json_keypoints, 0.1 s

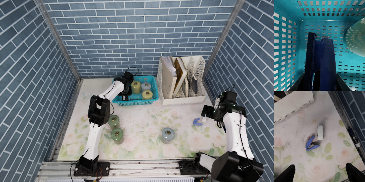R 244 -415 173, 37 -17 -91, -42 -91 0, 90. L 511 133 67, 38 8 -92, 9 -99 -5, 45. Camera -125 29 883, 63 1 -78, -1 -100 -2
{"right": {"points": [199.8, -393.7, 282.4, 267.8, -364.8, 173.0, 221.2, -464.2, 173.0]}, "left": {"points": [465.9, 123.6, 177.7, 514.3, 100.7, 65.5, 508.3, 165.1, 68.5]}}

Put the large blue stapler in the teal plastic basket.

{"right": {"points": [199.6, -393.5, 282.3, 267.5, -364.7, 172.9, 220.9, -464.1, 172.8]}, "left": {"points": [473.9, 125.8, 171.5, 533.0, 108.1, 65.8, 528.5, 155.9, 66.2]}}
